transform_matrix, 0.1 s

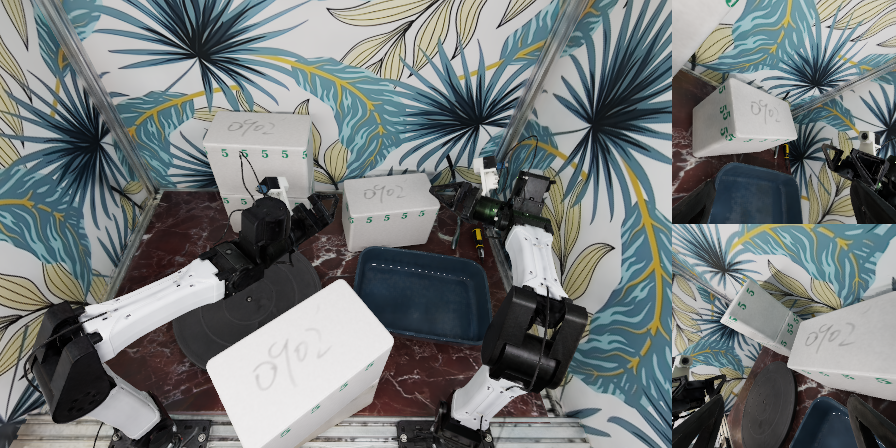R 449 -309 301, 61 76 -22, 40 -54 -74, 94. L 387 -31 320, 80 -55 -23, -16 -57 81, 94. Camera -109 -55 877, 63 -1 -78, 0 -100 2
right matrix: 0.681 0.400 0.613 0.449 -0.368 -0.537 0.759 -0.309 0.633 -0.743 -0.218 0.301; gripper: 0.094
left matrix: 0.579 -0.158 0.800 0.387 0.610 -0.567 -0.554 -0.031 0.541 0.809 -0.232 0.320; gripper: 0.094

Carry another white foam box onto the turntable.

right matrix: 0.638 0.430 0.639 0.478 -0.387 -0.538 0.749 -0.333 0.666 -0.725 -0.177 0.293
left matrix: 0.450 -0.263 0.853 0.427 0.663 -0.541 -0.517 -0.036 0.598 0.799 -0.069 0.324
